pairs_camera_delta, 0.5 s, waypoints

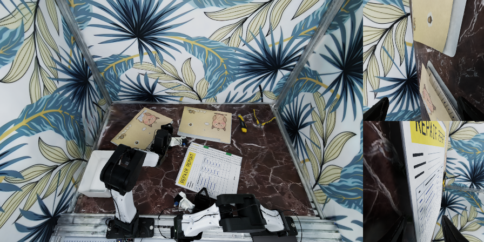R 100 336 808, 28 -45 84, 13 -85 -50, 50. L -68 63 981, 18 -44 88, -7 89 46, 92. Camera 896, -1 -62 -79

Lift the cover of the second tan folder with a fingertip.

R: position x=+0 y=+0 z=+0 rotation rx=-0.1 ry=+0.1 rz=-0.1 grip=+1 | L: position x=+57 y=-30 z=+44 rotation rx=+2.7 ry=+13.5 rz=+16.0 grip=+1
